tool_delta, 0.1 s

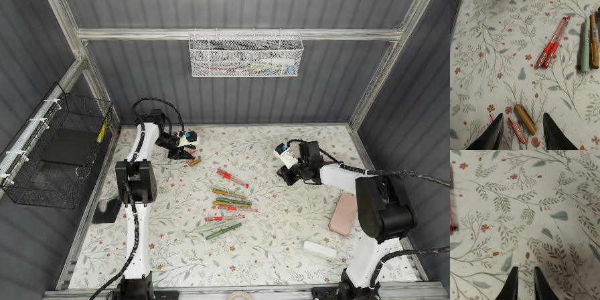R 219 825 577, -41 76 50, 78 0 63, 19. L -139 786 648, 73 68 9, -6 19 -98, 46. Camera 877, -1 77 64, 100 1 0

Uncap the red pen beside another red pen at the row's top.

R527463511506501491500 L503506503497502499501
